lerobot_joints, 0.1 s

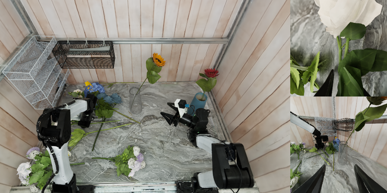R joints 1 82 28 53 -55 0, 345 -168 226, 58 82 -1, 82 -58 -1, 70. L joints -6 120 81 -52 -24 -93, 379 332 20, 2 41 -91, 100 -6 -1, 30. Camera -117 -42 901, 63 -2 -77, -3 -100 0
{"right_j1.pos": 0.6, "right_j2.pos": 81.8, "right_j3.pos": 27.9, "right_j4.pos": 53.4, "right_j5.pos": -54.7, "right_j6.pos": -0.4, "right_grip.pos": 75, "left_j1.pos": -6.2, "left_j2.pos": 120.0, "left_j3.pos": 80.8, "left_j4.pos": -52.4, "left_j5.pos": -23.6, "left_j6.pos": -93.1, "left_grip.pos": 32}

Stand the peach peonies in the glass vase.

{"right_j1.pos": 0.6, "right_j2.pos": 81.8, "right_j3.pos": 27.9, "right_j4.pos": 53.4, "right_j5.pos": -54.7, "right_j6.pos": -0.4, "right_grip.pos": 75, "left_j1.pos": -6.2, "left_j2.pos": 120.0, "left_j3.pos": 80.8, "left_j4.pos": -52.4, "left_j5.pos": -23.6, "left_j6.pos": -93.1, "left_grip.pos": 0}
